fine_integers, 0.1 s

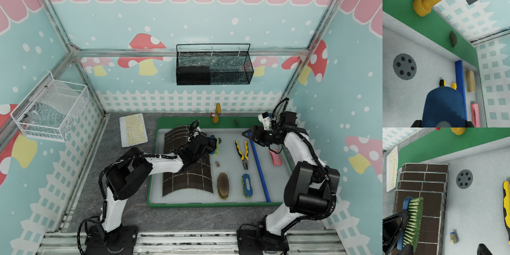R 400 -275 193, 48 63 -61, 10 -74 -67, 56. L 400 -111 135, 74 -55 -39, -4 -61 79, 34. Camera -126 -7 878, 64 0 -77, 2 -100 2
39969,-27468,19341,-23107,1117,-6492,5604,40037,-11137,13453,20583,4104,9257,3372

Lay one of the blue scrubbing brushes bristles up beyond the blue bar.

37129,-23810,21503,-21535,1319,-5168,5637,39295,-10699,18324,17646,4946,8310,2300
